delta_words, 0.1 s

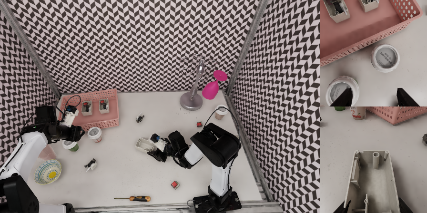R -44 844 433, -82 46 34, 38 -1 92, 56. L -390 714 455, 15 81 56, 97 -3 -23, 55. Camera 874, 0 76 65, 100 0 0

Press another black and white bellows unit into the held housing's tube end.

R right 1 down 4 near 2 tipnear 1 tipright 1 close 41 L right 23 down 29 near 74 tipaway 4 cw 11 tipright 1 close 1
